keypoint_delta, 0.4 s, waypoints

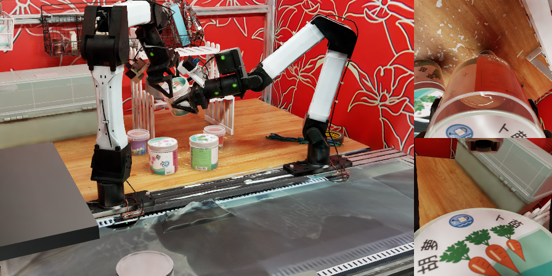R -84 361 1428, -92 26 29, 17 -38 91, 82. L -101 326 1417, 35 89 29, 17 -37 91, 84. Camera 550, 0 33 95, 100 0 0

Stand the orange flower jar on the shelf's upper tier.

R500501499502494511498503490 L500500500501497508499503494
